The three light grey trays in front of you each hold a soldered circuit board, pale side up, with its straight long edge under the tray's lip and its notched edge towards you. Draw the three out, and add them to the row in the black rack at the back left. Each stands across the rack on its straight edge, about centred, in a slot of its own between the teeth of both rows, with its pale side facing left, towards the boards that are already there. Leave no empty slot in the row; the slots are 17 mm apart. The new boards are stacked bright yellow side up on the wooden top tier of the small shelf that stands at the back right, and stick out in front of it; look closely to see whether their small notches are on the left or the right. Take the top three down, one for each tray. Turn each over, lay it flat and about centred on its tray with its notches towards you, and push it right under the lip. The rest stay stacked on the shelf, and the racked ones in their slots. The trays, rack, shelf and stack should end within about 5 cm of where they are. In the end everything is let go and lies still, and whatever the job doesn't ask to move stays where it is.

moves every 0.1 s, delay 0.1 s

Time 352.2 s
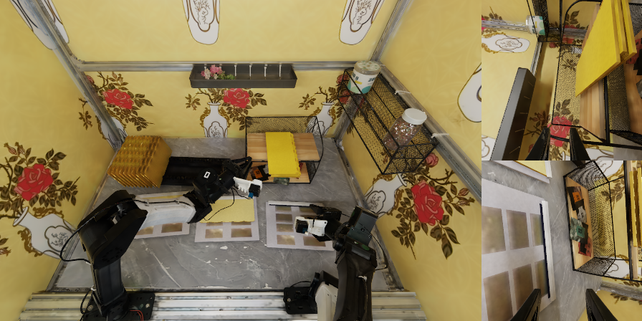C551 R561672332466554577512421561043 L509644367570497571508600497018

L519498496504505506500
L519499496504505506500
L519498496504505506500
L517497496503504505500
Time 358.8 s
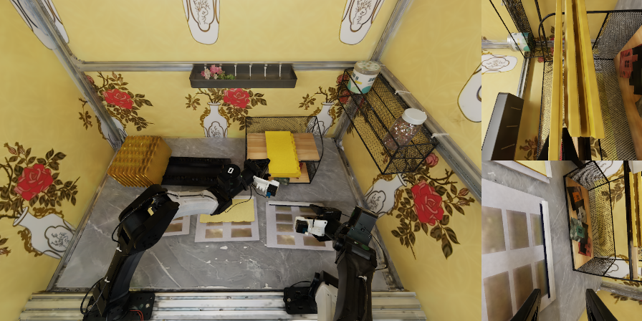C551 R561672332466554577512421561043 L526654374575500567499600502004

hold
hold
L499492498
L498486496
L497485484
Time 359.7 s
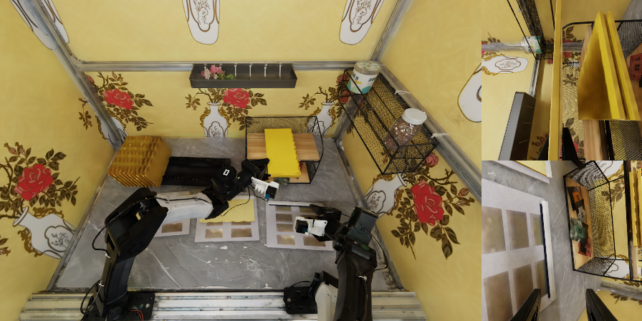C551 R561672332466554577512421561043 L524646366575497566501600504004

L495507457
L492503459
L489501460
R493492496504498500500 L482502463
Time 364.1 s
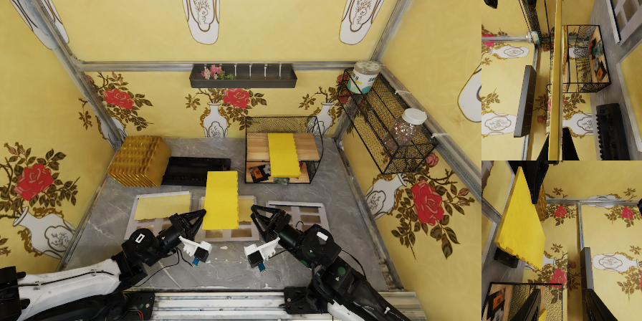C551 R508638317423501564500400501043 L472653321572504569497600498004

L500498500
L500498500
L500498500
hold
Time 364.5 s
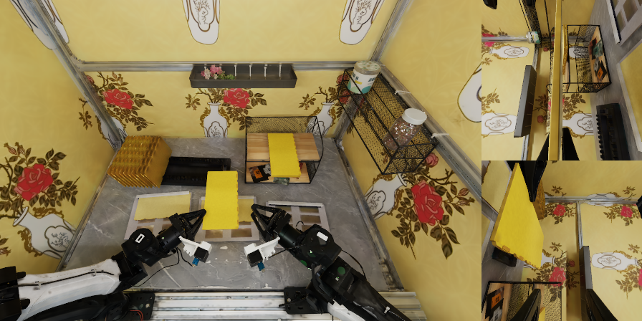C551 R508637317424500565500400501043 L472653321572504569497600498004

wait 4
R497510504
R495520509499499501500
R493526513
R492522514500499504500
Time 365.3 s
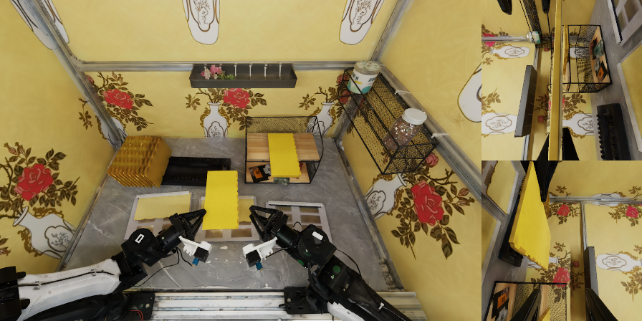C551 R507644319424504565497400504043 L472653321572503569497600498004

R490510511503498507500
R489501509505497509500
R492491506506498510500
R491482503506498510500
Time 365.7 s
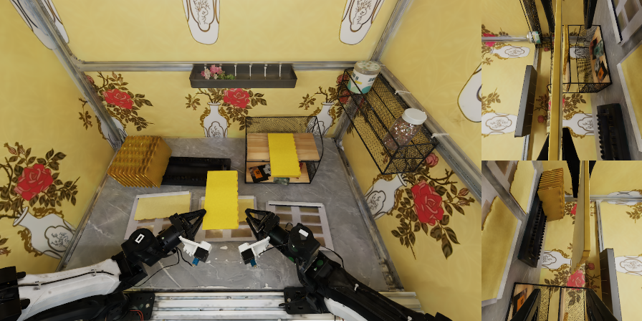C551 R504657323424510565494401508043 L472653321572503569497600498004

R489479501506498509500
R488479501505499508500
R488483500504499507500
R490484502503501506500
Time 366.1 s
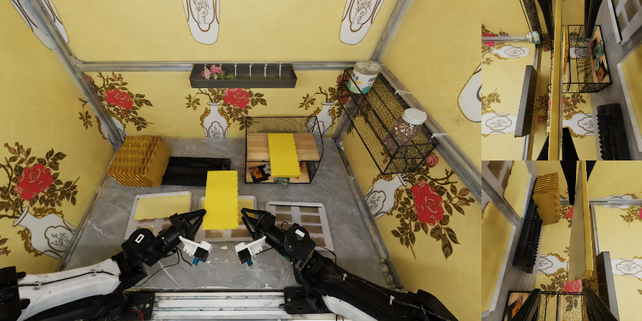C551 R500656323422506563497400505043 L472653321572503569497600498004

R492482503503502506500
R492480504503502506500
R491481505503502506500
R492481505502502506500
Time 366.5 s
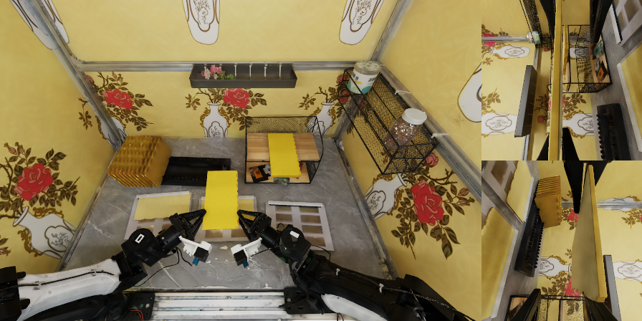C551 R497657322422506563496400505043 L472653321572503569497600498004

R495480505502502506493
R498480505502502506493
R499481504502501506500
R499483504502501505500
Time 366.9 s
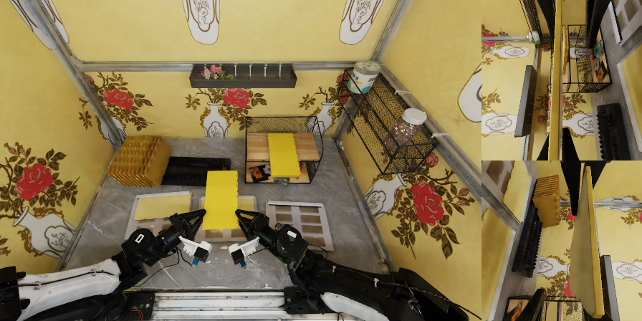C551 R496657323423505563497400505037 L472653321572503569497600498004

R498483503502501505500
R499485503502501505500
R500489502501500504487
R500495500500500502487
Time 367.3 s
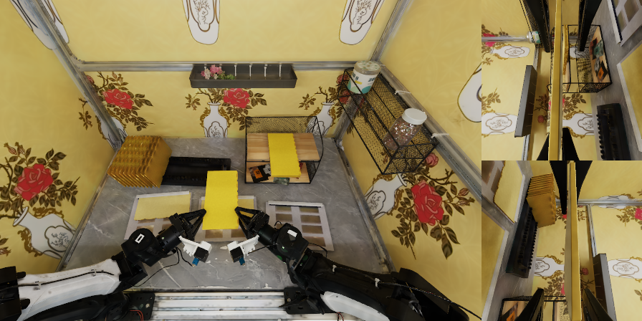C551 R496653323423502564500400503034 L472653321572503569497600498004

R500498500500500501493
hold
hold
R500502500
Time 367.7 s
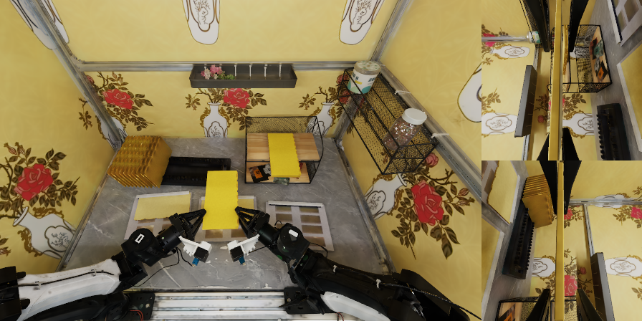C551 R496652323423500564503400503025 L472653321572503569497600498004

R500502500500500499488
R500502500500500499488
R500502500500500499493
R500502500
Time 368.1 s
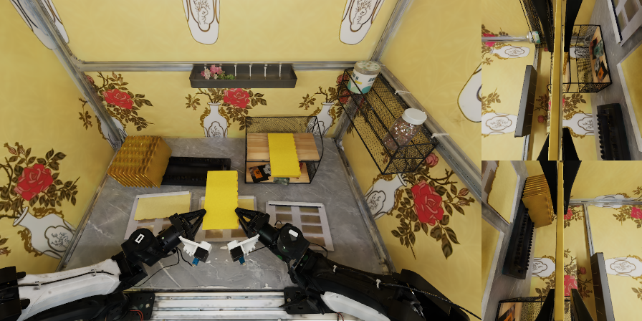C551 R496652323423500564503400503013 L472653321572503569497600498004

R500502500
R500502500
R500502500500500499487
R500502500500500499487
hold
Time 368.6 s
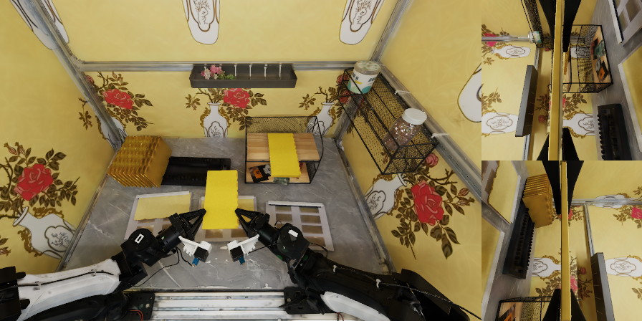C551 R496652323423500564502400503004 L472652321572503569498600498004

hold
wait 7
L501501500500500501518
L500501500500500501518
L500501501500500500514
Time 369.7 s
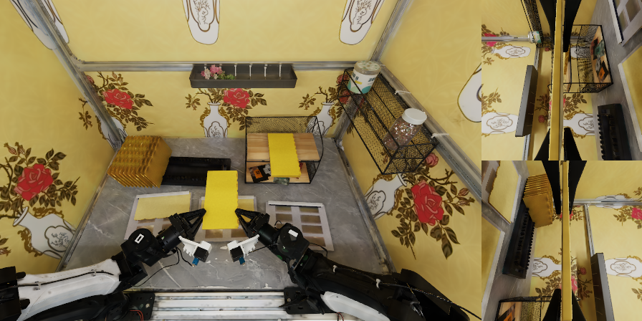C551 R496653323423501564501400503004 L472652321572503569498600499014

R500497500
R500495500
R500496500
R500496500 L488502494
R500496500 L475502487
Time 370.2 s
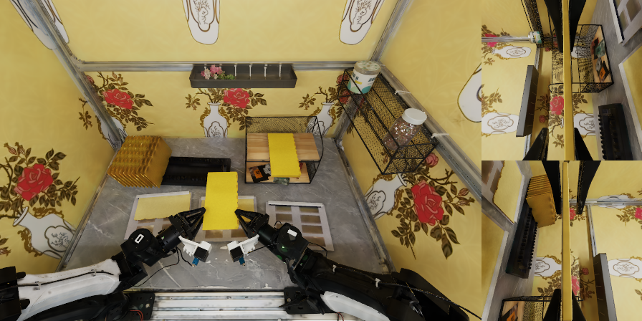C551 R496653323423502564500400504004 L472652321572502569498600499021

R500496500 L466503483496499500500
L466509483492500501500
R500500500482500515496 L477523488486501505500
R500500500464499530496 L485540492480502508500
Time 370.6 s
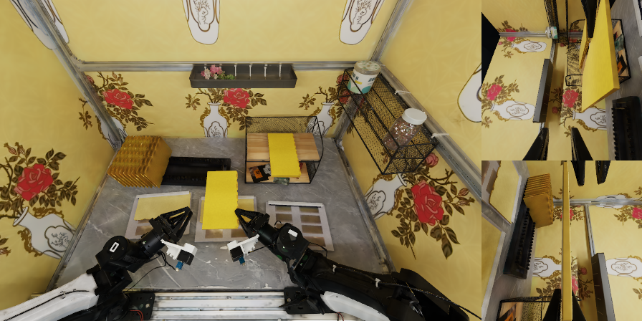C551 R496652323423501564503400504004 L462642317570491571507600506021

R500500500449499543496 L491547494476502509500
R500500500441499549496 L490540495475502507500
R500500499438499552496 L489530495476501505500
R500500500436499554496 L489523495476501503500
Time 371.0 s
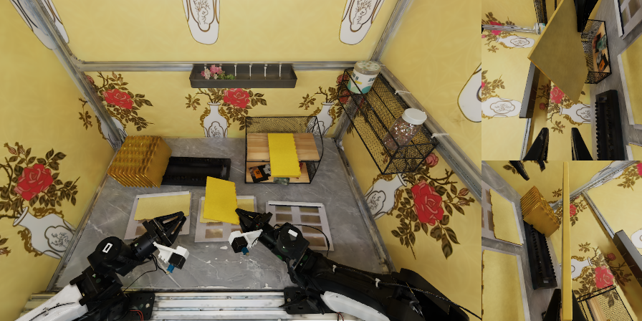C551 R495653323423501564537419546004 L457648315570504571503600492021

R500500500435499555496 L491522493477502502500
R500500500434499555496 L492524492476502501500
R500500500434499555496 L495524492477502501500
R500500500434499555496 L497521491478502501500
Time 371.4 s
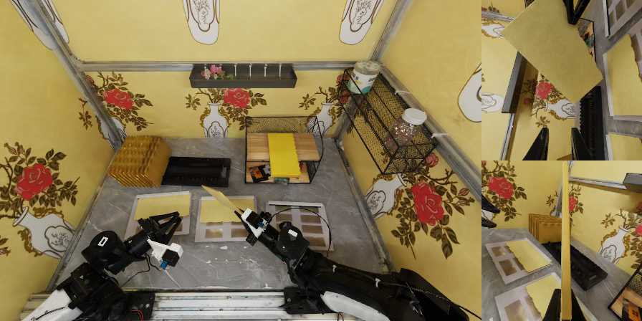C551 R495652322423501564563487576004 L454650315570515570504597476021

R500500500434499555496 L501520491478501500500
R500500500434499555496 L503521492477500499500
R512506502447501540496 L516526492476500499500
R524511504459501524496 L527529492476500500500
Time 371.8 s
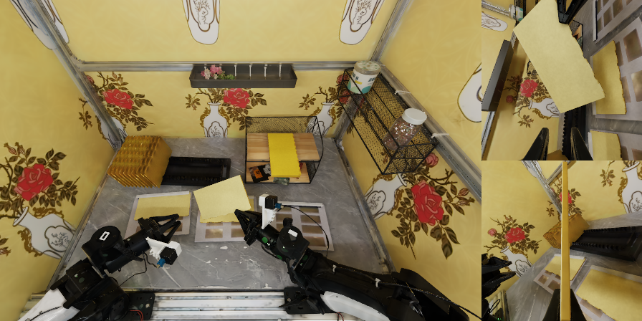C551 R495652322423501564550562560004 L454652313570525567505592460021

R535517504468501510496 L535528493477499500500
R537527501471498502496 L534522498480495498500
R520533494476495497496 L521508503488493496500
R518537492475493496496 L520502504490493495505
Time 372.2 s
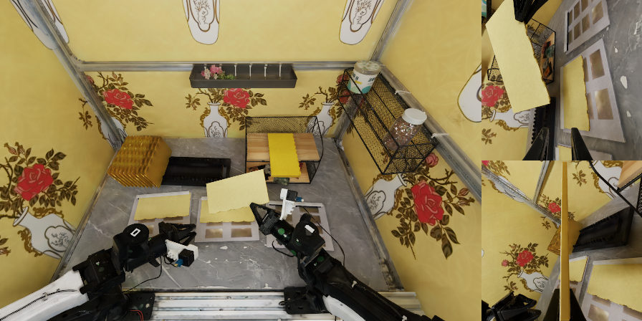C551 R508650327429504570541584536004 L466663309571544555499579439021

R519534490475492496496 L522502504490493494505
R523526494479495498496 L524501502491495495500
R524518491482495501496 L527506500489496496500
R523518487482494503496 L526510500488495497500
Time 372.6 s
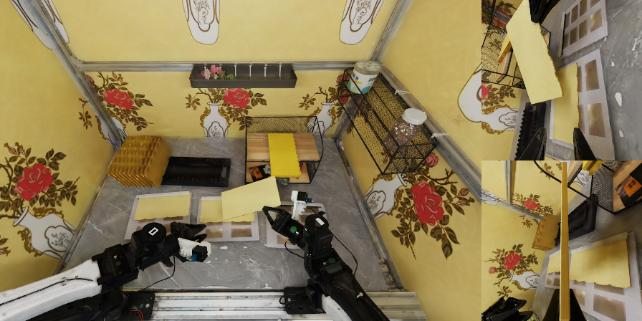C551 R518660329431521569543589516004 L473665310570548553502572431026

R521516488484495504496 L525504500490496495500
R522515486485496506496 L527505500489496495500
R521514483487496508496 L529508499488496496500
R519510484490496507496 L526507498489497496500
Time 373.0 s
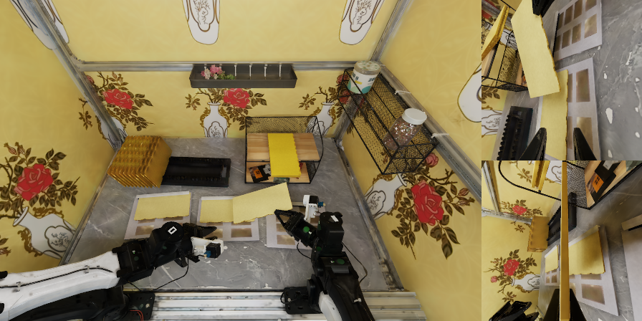C551 R529666328434530569539592498004 L481669310569553549505564424026

R519510483491498509496 L527509497488497497500
R519511481491498511496 L528510497487497497500
R516509484493498510496 L526510496489498497500
R515509483493499511496 L529512496487498497505
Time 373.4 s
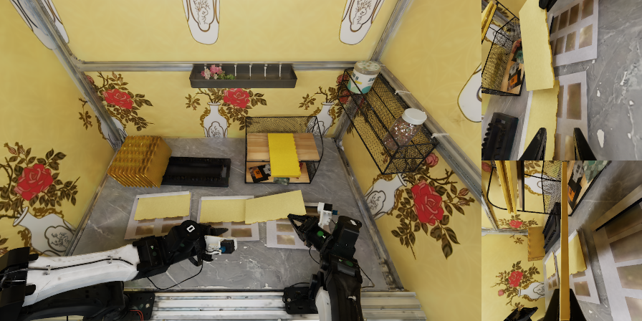C551 R542671327439533572530594483004 L491672309569557544508555417026

R514507482495499512496 L532515494485497497505
R517506483496501513496 L539516494483498498500
R515504484497501513496 L541518491482498497500
R508501484500499512496 L537518491482499498500
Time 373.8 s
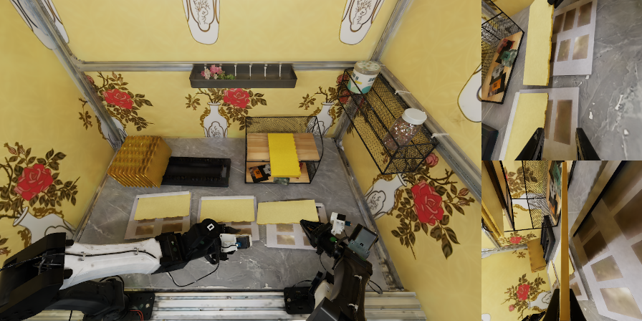C551 R552677324444536575519593469004 L501675310569561539511545411030

R505497486503499511496 L532518490483499498500
R502494488504500510496 L526516491485499499500
R496490492506498508496 L515513491489500500500
R496489494505500508496 L511513490490500501500
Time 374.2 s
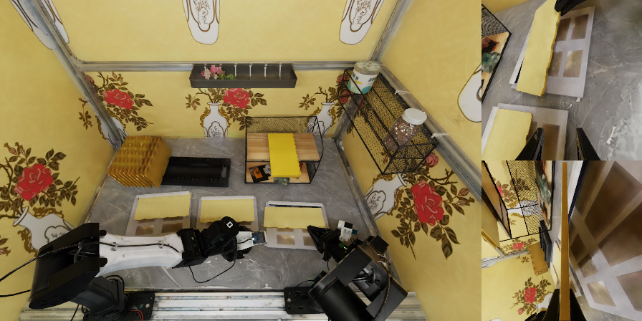C551 R558681321444536575511592463004 L512679309571563532514533406030

R499490495504501510496 L509513490491500502500
R502490495503503511496 L510514491491501502500
R501490496502503511496 L509515491492501503500
R498489496503503510496 L506516491492501503500
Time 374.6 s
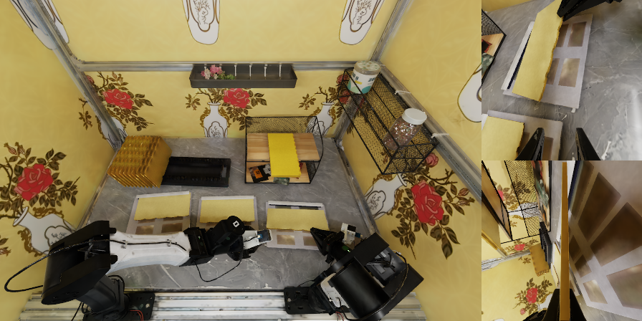C551 R561682320445535575509592463004 L517679309572563529515527405030

R497490496502503510496 L505516491492501503500
R498491496501503512496 L505516491492501504500
R499491496500503512496 L505515491493501504500
R497490497501502511496 L503513491494501504500
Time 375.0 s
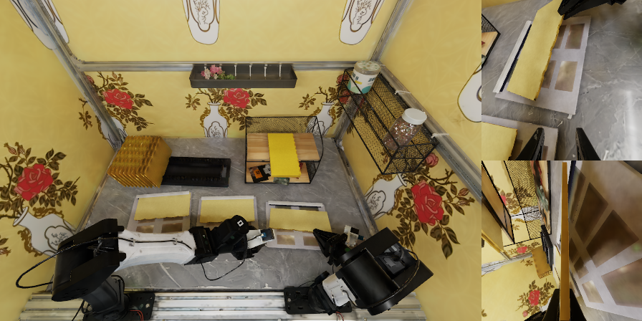C551 R564683320446534577506593463004 L519680309572563527516523404030

R493489497501501509496 L499513491495501504500
R490489497501501509496 L497513491495501504500
R490489498501501509496 L497513491496501504500
R490489498500501509496 L497513492496501504500
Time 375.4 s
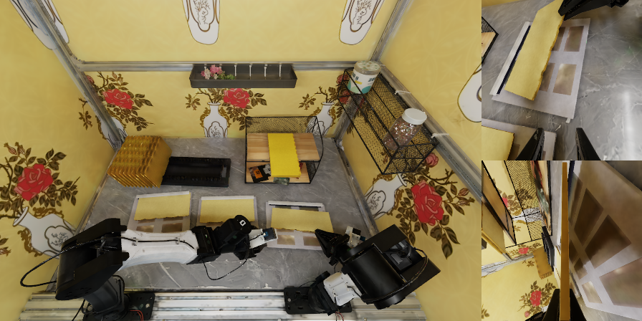C551 R565683320446534577505593463004 L520680309573563526516522404030

R490489498500501509496 L497513492496501504500
R491490498500501509496 L496512493497501504500
R492490498501501508496 L497508495498501503500
R494492499501501507496 L498504497
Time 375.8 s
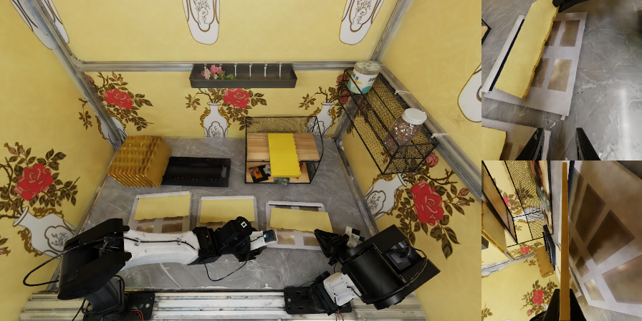C551 R564682319445532577503593463004 L520683307571566524515519403030

R496494500500501506496 L499502499
R498497500500501504496
hold
hold
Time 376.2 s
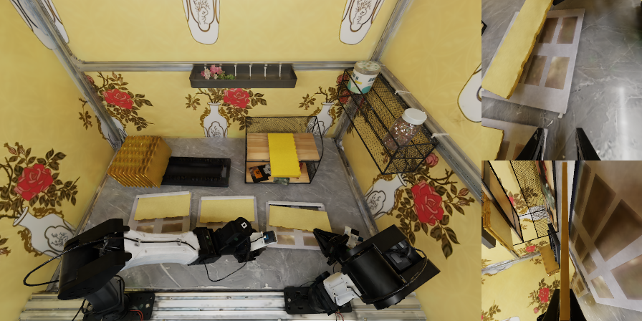C551 R563680319445529578498593464004 L520684307571567523514519403030

hold
hold
hold
hold
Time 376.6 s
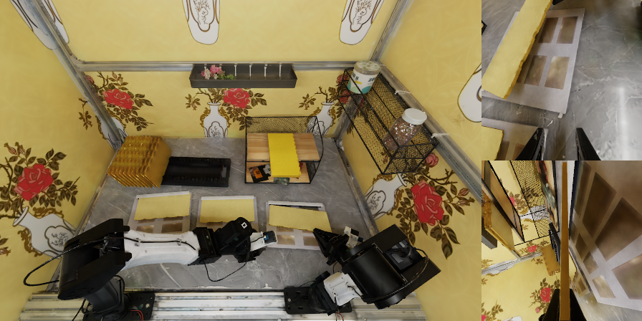C551 R563680319445528578497593464004 L520684306571567523514519403030

R500505503497500500496
R499509506494499501496
R500511507494499500496
R500512506494499500496
R502512504496500499496
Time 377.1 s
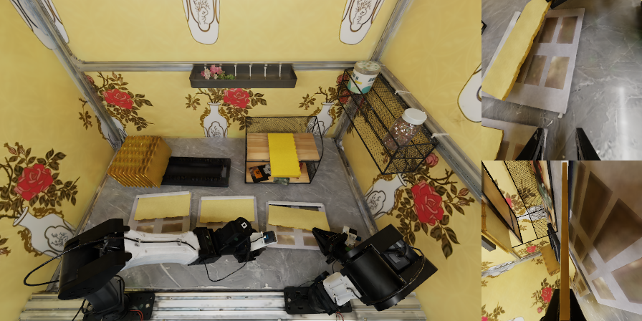C551 R562681320443530577495592460004 L520684306571567523514519403030

R501512502497500498496
R501512500497500498514
R500511499498499498506
R500511498497494494507
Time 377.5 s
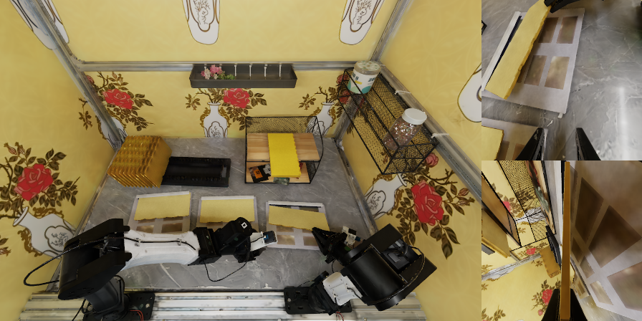C551 R563683321444531577494591459009 L520684306571567523514519403030

R500511497496489489500
R501512497496484483506
R501513496495480480505
R499515494494478480505
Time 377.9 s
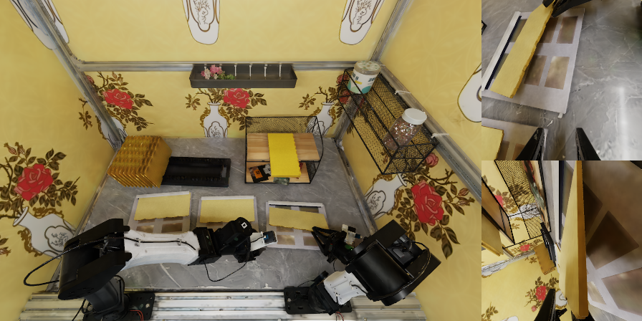C551 R563684321440535572503591458015 L520684306571567523514519403030

R497517492493478480500
R497518491493478479500 L511502506500500500507
R498519490493478479500 L521503511500500500507
R500519490493477478500 L531503516500500500507
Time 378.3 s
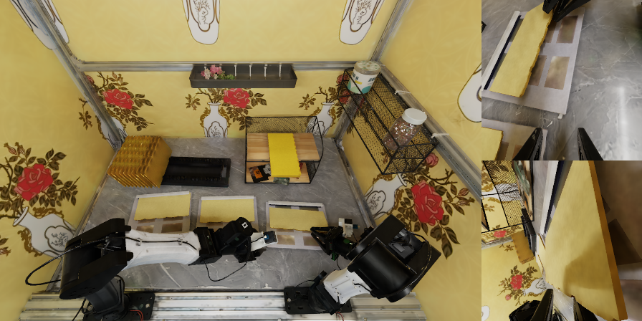C551 R562687321434547559526587458019 L521684307570567523514519403035

R502519491494477478500 L533501517
R502520491493478478500 L532501517500500500506
R503521491493478478500 L530503517
R510517491494484483500 L528506517499500501505
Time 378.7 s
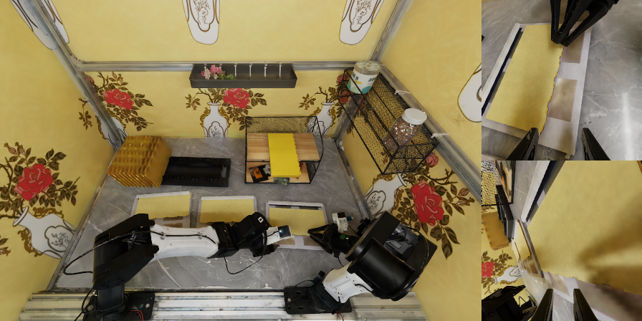C551 R561691319433560543548580464019 L533685312572566523514519403043

R517513493495490487500 L527507518
R516509494496494491500 L516505513
R515506492497496493500 L514504513
R515504491497496494500 L513504511
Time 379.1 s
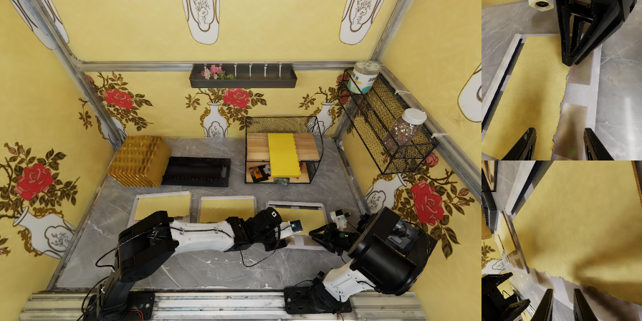C551 R563693318434566536557575467019 L542687317572566523514519403046

R515504491497497494500 L517504513
R512504493497496495500 L510505510
R510503492497496495500 L506505508500500503507
R510503491496496495500 L505504508500500503507
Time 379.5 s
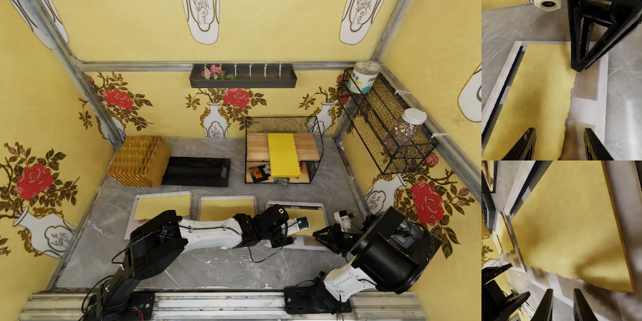C551 R566693317435567536558575467019 L547687319572566523514518403048

R511503491496497495500 L507503508
R510503491496497496500 L506503508
R510503491496497496500 L504504508
R509503491496497496500 L505504508
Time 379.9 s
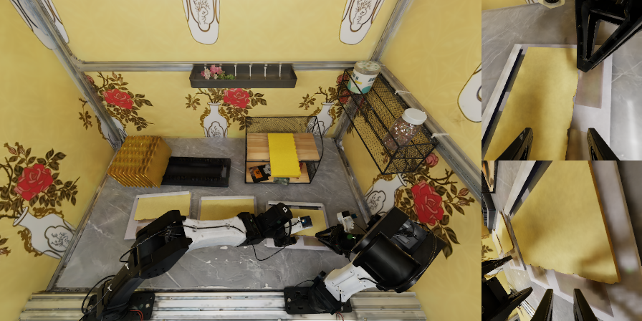C551 R568692317435567536558574467019 L550688321572566523514519403053

R509503491496496496500 L505504509
R507503492496496496500 L503503508
R506504493496496496500 L500503506
R504504493496497496500 L498503505
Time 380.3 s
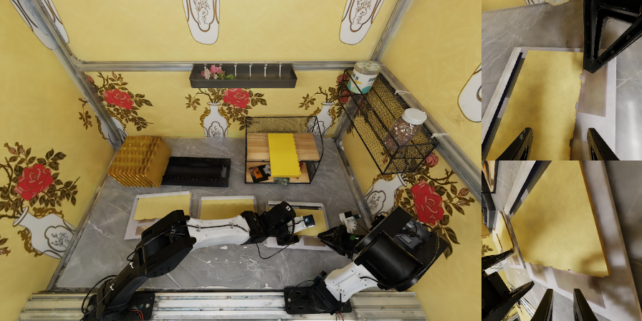C551 R570692316435567536559574468019 L553688322571566523514519403053

R504505493496497496500 L498502505
R504505494496497496500 L498501505
R504505494496497496500 L498501504
R504504495497498497500 L498501502
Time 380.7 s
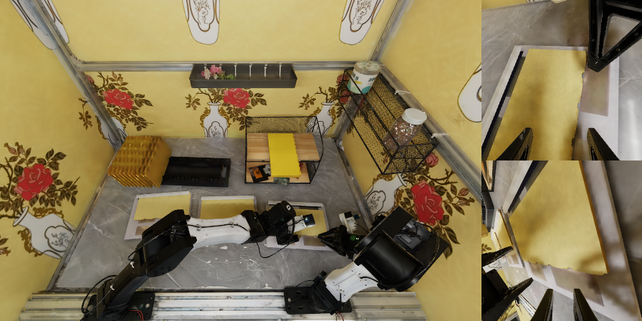C551 R570692315435568535560573468019 L552689323571567523514519403053

R503503497498498498500
R501502498
hold
hold
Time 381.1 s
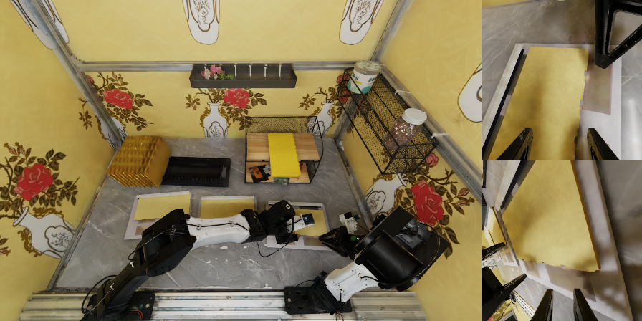C551 R571693314436570532562571467019 L552689323570567523514519403053

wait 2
R500502503 L502507500
R501504505 L503515501500500499500
R502507505 L504516501
R503508505 L504514501
